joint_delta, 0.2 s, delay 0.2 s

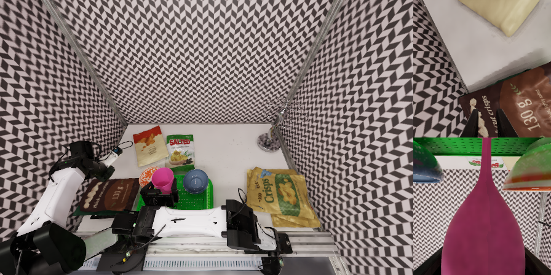R joints 87 122 109 -65 73 -103, 188 121 234, 96 0 -29, 0 100 -2, 79. L joints 22 71 58 -50 0 54, 277 420 162, 41 17 -89, -45 -82 -37, 20. Camera -45 -55 793, 64 1 -77, 0 -100 -1

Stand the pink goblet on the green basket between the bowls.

R499482503459512505495 L500500500500500500501
